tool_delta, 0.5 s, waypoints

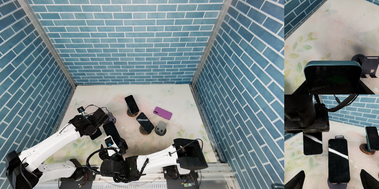R -177 695 243, -47 28 84, 87 -2 50, 93. L -330 704 361, -43 73 53, 80 3 60, 71. Camera 884, 0 76 65, 100 1 0

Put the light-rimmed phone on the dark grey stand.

R500500500500500500501 L554622539497506503490
